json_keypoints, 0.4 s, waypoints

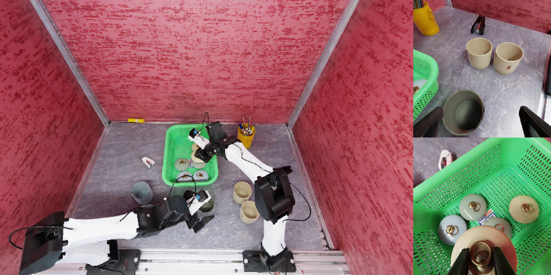R 416 -18 160, 31 55 -77, 83 -55 -6, 24. L 165 -51 160, 42 -75 -52, -87 -49 1, 88. Camera -96 -51 923, 62 0 -78, 1 -100 1
{"right": {"points": [378.8, -84.2, 252.6, 397.9, -5.6, 161.2, 434.8, -30.0, 158.7]}, "left": {"points": [114.9, 38.9, 221.3, 118.0, -77.4, 160.0, 211.9, -24.6, 159.1]}}

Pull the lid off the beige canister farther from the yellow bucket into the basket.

{"right": {"points": [457.1, 13.8, 184.8, 503.8, 80.1, 94.6, 526.6, 54.7, 94.3]}, "left": {"points": [114.8, 39.0, 221.1, 117.5, -77.6, 160.0, 212.2, -24.5, 159.1]}}
